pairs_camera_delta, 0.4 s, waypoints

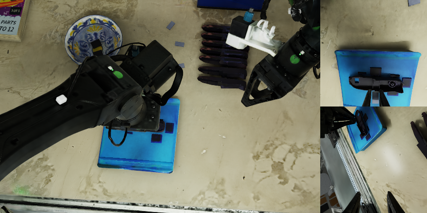R 164 -21 759, -53 56 64, 53 -37 76, 39. L -44 23 829, 9 21 97, 99 8 -11, 9. Camera 860, -4 -31 -95

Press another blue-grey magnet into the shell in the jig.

R: position x=+0 y=+0 z=+0 rotation rx=+0.0 ry=+0.0 rz=-0.2 grip=-1 | L: position x=+4 y=-1 z=-2 rotation rx=+1.8 ry=+2.1 rz=+0.4 grip=-9
